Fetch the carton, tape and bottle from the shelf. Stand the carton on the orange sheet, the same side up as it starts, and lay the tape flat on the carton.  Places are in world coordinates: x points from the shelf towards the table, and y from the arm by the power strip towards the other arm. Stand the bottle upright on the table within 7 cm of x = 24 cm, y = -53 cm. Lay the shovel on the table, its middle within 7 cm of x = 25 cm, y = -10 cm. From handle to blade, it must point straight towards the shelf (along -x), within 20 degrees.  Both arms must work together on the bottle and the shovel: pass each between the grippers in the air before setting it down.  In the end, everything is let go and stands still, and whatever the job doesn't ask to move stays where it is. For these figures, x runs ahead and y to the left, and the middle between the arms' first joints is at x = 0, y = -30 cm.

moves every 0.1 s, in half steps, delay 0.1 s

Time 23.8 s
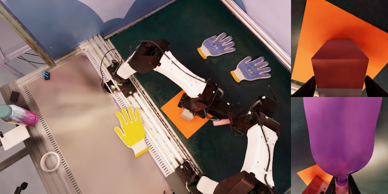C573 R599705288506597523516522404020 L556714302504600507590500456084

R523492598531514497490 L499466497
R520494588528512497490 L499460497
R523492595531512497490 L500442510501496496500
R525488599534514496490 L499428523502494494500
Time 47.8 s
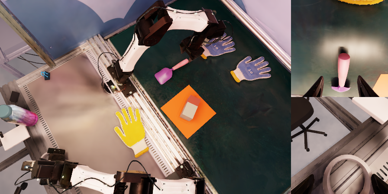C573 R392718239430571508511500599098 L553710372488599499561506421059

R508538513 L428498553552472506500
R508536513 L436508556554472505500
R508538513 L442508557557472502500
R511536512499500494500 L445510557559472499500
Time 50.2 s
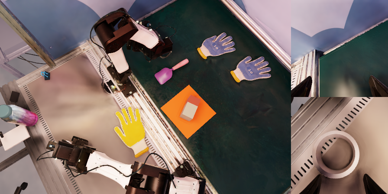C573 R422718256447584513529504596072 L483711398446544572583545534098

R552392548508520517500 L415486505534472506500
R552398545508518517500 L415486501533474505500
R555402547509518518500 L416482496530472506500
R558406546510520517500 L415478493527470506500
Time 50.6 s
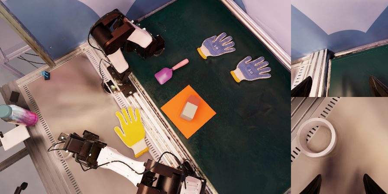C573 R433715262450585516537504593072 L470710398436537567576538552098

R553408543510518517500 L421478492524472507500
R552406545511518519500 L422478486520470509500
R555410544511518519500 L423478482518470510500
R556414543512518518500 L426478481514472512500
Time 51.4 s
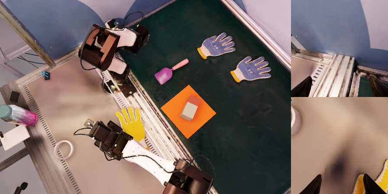C573 R457711272456587523553504585072 L449704393418531547554520582098

R557424544515520517500 L434486462499468512500
R556426543517518518500 L435488461499468512500
R560428540518518517500 L437490457498468511500
R561430541518520517500 L438494456496468509500
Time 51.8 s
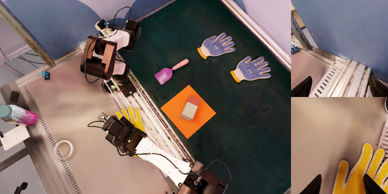C573 R472710278459587528563504578072 L438700387410530530536515592098

R557432541518518517500 L441496458496468507500
R560434543519518515500 L443498456494468506500
R563436543519518515500 L445500456493468503500
R561436539520518513500 L449504458494470501500
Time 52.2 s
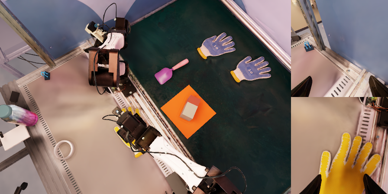C573 R484709283462587533571504570072 L428698380405530512516512598098

R564436538522518515500 L449506458494472498500
R564438538523518513500 L450508456495472497500
R570440540523518513500 L448506455496472495500
R542442534522512510500 L465510474495482497500
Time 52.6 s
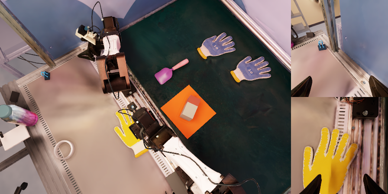C573 R498708287466586539579504561072 L420697372405531494497510599098

R542440534522512510500 L465510476495484497500
R549440535522514510500 L461508471497482498500
R569442537523518508500 L450504456499474497500
R557442534523516508500 L459504468499480497500
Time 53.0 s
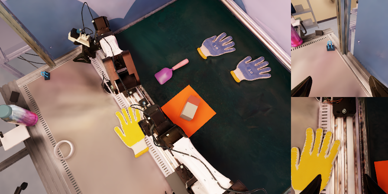C573 R507706290469585543584503554072 L414696366407533484487510599098

R553444529523514508500 L458504469499484497500
R557444529522516507500 L455500467500484500500
R573444535524520507500 L447496457502478501500
R556444531524514507500 L455498470502484501500
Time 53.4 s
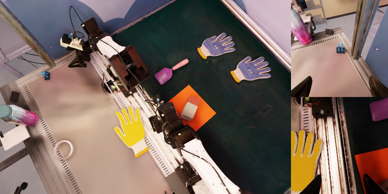C573 R518705294474584549590502543072 L408696358411535472473510596098

R555444525523514506500 L454496469502486501500
R559444528525516505500 L447488464504486505500
R572440532525520505500 L440482452506482506500
R557444526525516502500 L446482469504488508500
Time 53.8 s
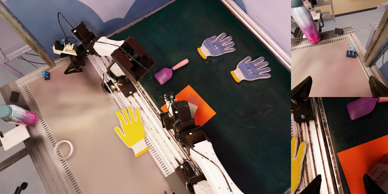C573 R530704297480582553595502532072 L403697349416538461462511592098

R554442527527514504500 L443476466505490511500
R557442526527514504500 L439476459505490511500
R570440528528518502500 L433474442504486512500
R555438530529514500500 L439474459504492512500
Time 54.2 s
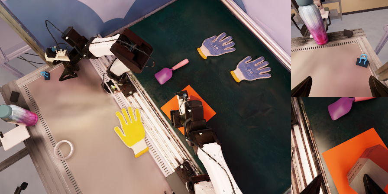C573 R542703299487581557598502520072 L397697340421539452452510587098

R540440527527510499500 L439472459504494515500
R534442525527508499500 L437470450503494517500
R539442524527510499500 L433470435502490518500
R530442523527508499500 L442472451500494517500
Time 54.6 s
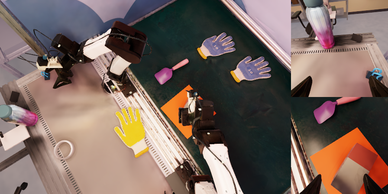C573 R552702300493580560599501510072 L390697328426540446444508582098

R521442522527504499500 L442470451499496519500
R514442522526502498500 L439468444499496519500
R514442522526502498500 L438468431498494521500
R511442519526502498500 L443468442497496519500
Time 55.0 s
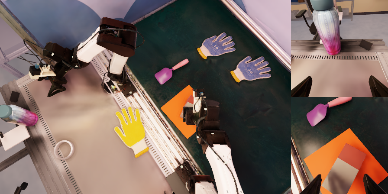C573 R555701301495579561600502507072 L385697319429540442439507579098

R505442521526500498500 L448468452497498519500
R501442520526498498500 L453470459497500519500
R499444519524498497500 L458470459495500518500
R499444519524498497500 L463474465495500518500
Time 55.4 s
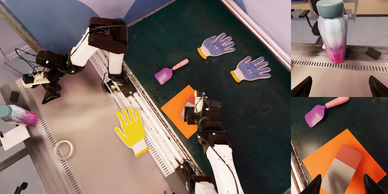C573 R556701301495579561600502505072 L381696310430539440436504577098

R499446519524498497500 L466474472493500517500
R500452517521498497500 L466472475493500517500
R498468513514498497500 L469472474494500515500
R499484509507500500500 L471472475494500515500
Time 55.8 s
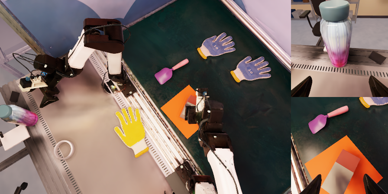C573 R556695303496573568600500506072 L379696307430538439435503576098

R499492504 L471474475494498515500
R501494503 L472478477494498515500
R499496502 L475478480493500514500
L478476485493500514500
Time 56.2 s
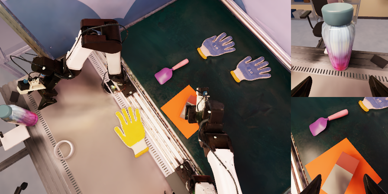C573 R556695303496572569600500506072 L377696305431538439435503576098

L479474488493500514500
L480476491493500514500
L481478489494500513500
L481478489494500513500
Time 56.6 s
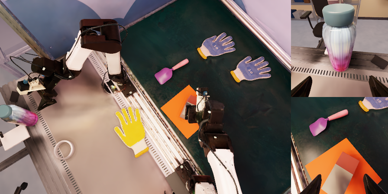C573 R556694303496572569600500506072 L377696305430537439435503576098

L482478490494500513500
L485474494495500514500
L488476497497500512500
L492480497498500511500
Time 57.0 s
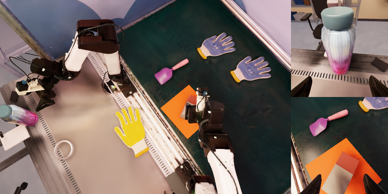C573 R556694303496572569600500506072 L375695304429534438435503576098

L497488498498500506500
hold
hold
L502506501
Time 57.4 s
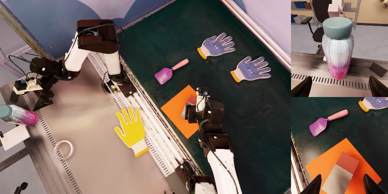C573 R556694303496572569600500506072 L374692303428530437435501576098

L502506501
L502506501
L502506501
L502506501
L502504501
L502504501
L502504501
L502504501
L502504501
L502504501
L502504501
R479500498498494499500 L502504501
R458500498497488498500
R430502496494480498500
R419506491491478496500 L502504501
R427514487486482495500 L502504501
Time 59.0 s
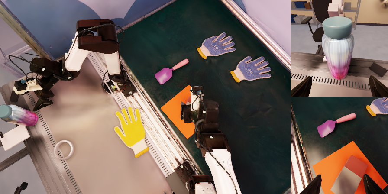C573 R548692304490571570599500514072 L374692303428530438435501576098

R427522482483482496500 L502504501
R429528481482482495500
R421530478482480495500
R446528483485488494500
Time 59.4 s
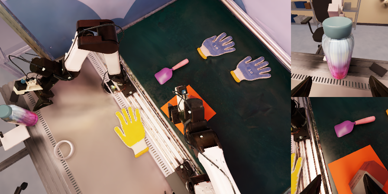C573 R532691303480573565596500529072 L374692303428530438435501576098

R447526481486488493500
R441524480486488493500
R425524476484482492500
R449524480486488493500
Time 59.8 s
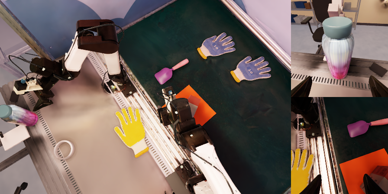C573 R521691301474575561592500539072 L374692303428530438435501576098

R451526479487488491500
R445528475487486491500
R425528471485482490500
R448526477487488491500
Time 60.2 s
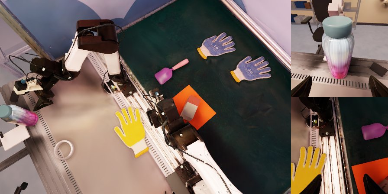C573 R511691299470576557589500546072 L375693303428531438435501576098

R452526477488488489527
R447526474488488489527
R428528468488482489514
R450528474490488490500
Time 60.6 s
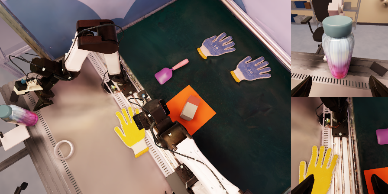C573 R498691295465578552583501556098 L375693303428531438435501576098

R455530474491488489500
R449528472489488488500
R429528466489484488500
R449528472491488489500
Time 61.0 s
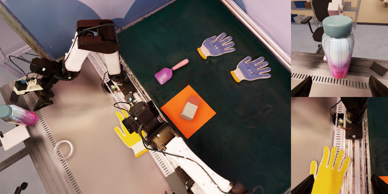C573 R487691292461579547578501563098 L375693303428531438435501576098

R457532471491488489500
R452532470492488487500
R434532465492484487500
R451530469492486487500
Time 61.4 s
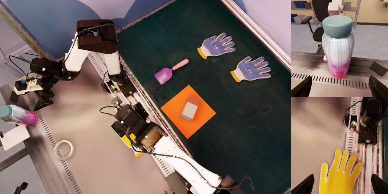C573 R476692288458580543572501569098 L375693303428531438435501576098

R455532470492488487500
R453534466492488487500
R435536461492484487500
R454536464492488487500
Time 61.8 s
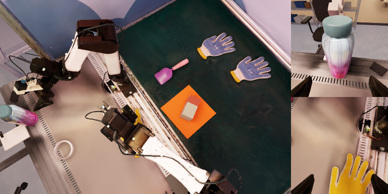C573 R465692284455581538566501575098 L375693303428531438435501576098

R458536466492488487500
R454536464495488487500
R437538457495484487500
R455540463495486487500
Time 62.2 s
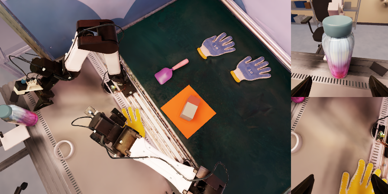C573 R457692280453581535561501579098 L375693303428531438435501576098

R459542465495486487500
R457540464495486487500
R440540457495482487500
R456540458495484487500
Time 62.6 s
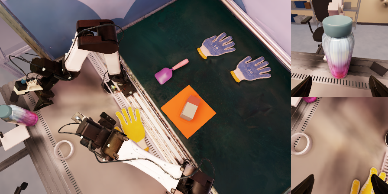C573 R445693275450581531554501584098 L375693303428531438435501576098

R459544458495484487500
R459546458495484487500
R440546452496482488500
R457544456496484488500
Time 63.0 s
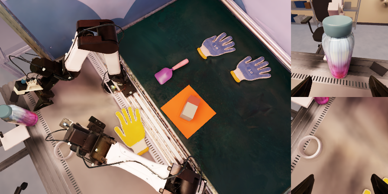C573 R437694271449581528549501587098 L375693303428531438435501576098

R459546453497482486500
R458546455497482486500
R448548452499480487500
R461550454497482486500
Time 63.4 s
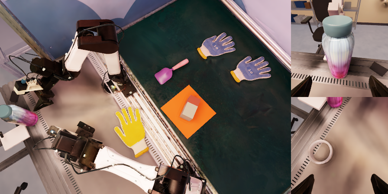C573 R425695264446580524542501591098 L375693303428531438435501576098

R471552457497484486500
R477550465497486486500
R478546468499486487500
R481548468499486487500
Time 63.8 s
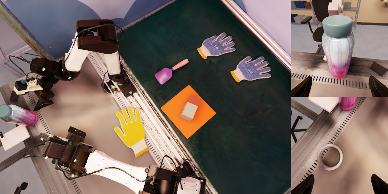C573 R418696260444580521536501593098 L375693303428531438435501576098

R487548469497488486500
R495546475497490486500
R497546479497492486500
R500546478497492486500
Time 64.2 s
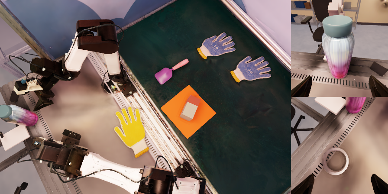C573 R415697257443580519533501594098 L375693303428531438435501576098

R496546478499492487500
R497548476499490487500
R497548476499490487500
R499546480499492487500
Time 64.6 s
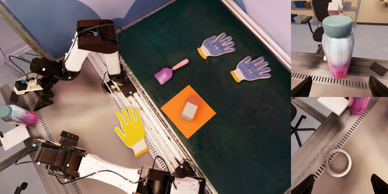C573 R413698255443580518531501595098 L375693303428531438435501576098

R504544483499494487500
R507544486497494486500
R511542488497494486500
R510544490497494486500
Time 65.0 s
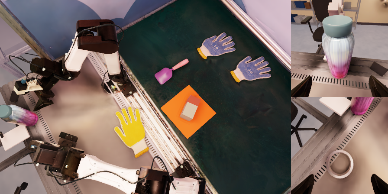C573 R412698255442580518531501595098 L375693303428531438435501576098

R510544490497496486500
R510540490499496487500
R508526491498496492500
R503508495
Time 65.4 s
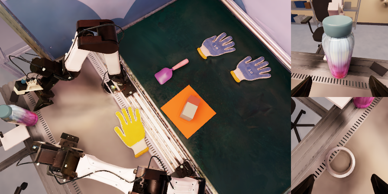C573 R413703253447583516529500596098 L375693303428531438435501576098

hold
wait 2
R493520503
R485542504
R477570506
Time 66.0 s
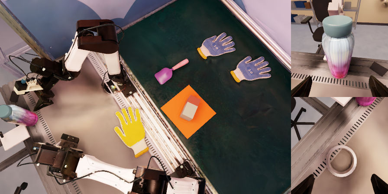C573 R413704253447583515528500596098 L375693303428531438435501576098

R469590506
R475570505
R475558505
R474546506503502507500
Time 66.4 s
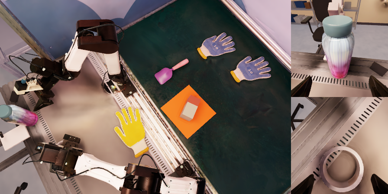C573 R410716254449585515528500596098 L375693303428531438435501576098

R475540505503502507500
R479540505
R485522504
R486506503501502506500
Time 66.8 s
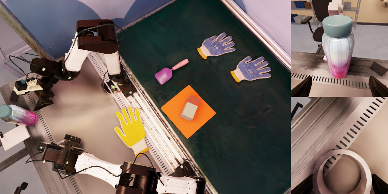C573 R408724254449585515528500596098 L375693303428531438435501576098

R488498504503502507500
R488498504501502506500
R491498503
R491498503
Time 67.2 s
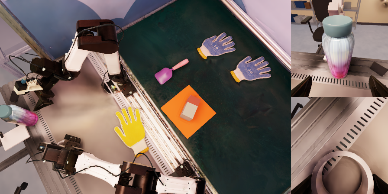C573 R408723254448584515528500596098 L375693303428531438435501576098

R492500502
R494500501
R496500499501500503474
R497498501501500503474
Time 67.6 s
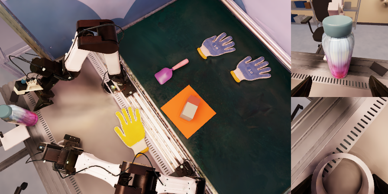C573 R407723254447583515528500596086 L375693303428531438435501576098

R500500500500500500486
R502500501500500500486
R503502499500500500486
R503486499
R503470499
R503448499
R503426499
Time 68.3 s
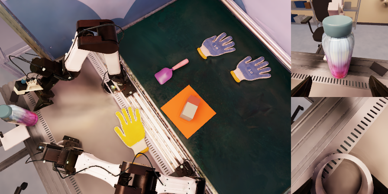C573 R407723254447583515528500596087 L375693303428531438435501576098

R500416500
R503420499
R508438498
R508452498
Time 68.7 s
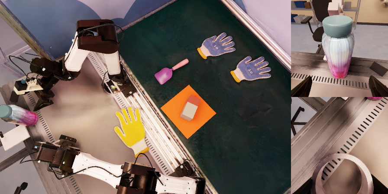C573 R406717254447583515528500596087 L375693303428531438435501576098

R508456498
R503454499
R502452501
R500452500
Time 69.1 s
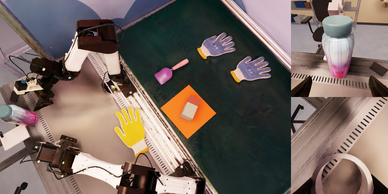C573 R407717254449585515528500596087 L375693303428531438435501576098

R500454500
R499458502
R497466501
R497482501
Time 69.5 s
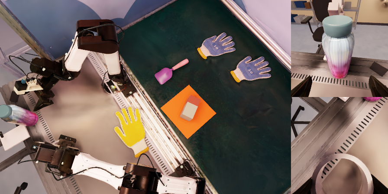C573 R407712254447584515528500596087 L375693303428531438435501576098

hold
R503510499
R503512499
R503510499
R503510499
R503510499
R503510499
R503510499
R503510499
R503510499
R500508500
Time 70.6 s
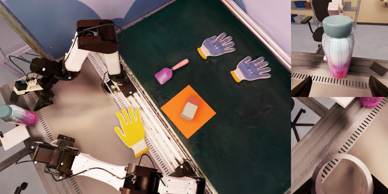C573 R407710254446583516528500596087 L375693303428531438435501576098

R500506500
R500506500
R500506500
R500506500
R518502512499508497490
R535496526499516494490
R557486541497524493490
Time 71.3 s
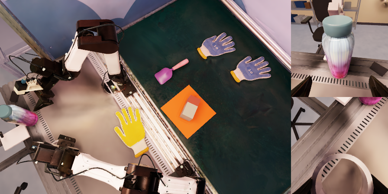C573 R409714254449585515529500596087 L375693303428531438435501576098

R568458553498528499490
R570440564501532503490
R572438568502534504490
R573448564503534502490
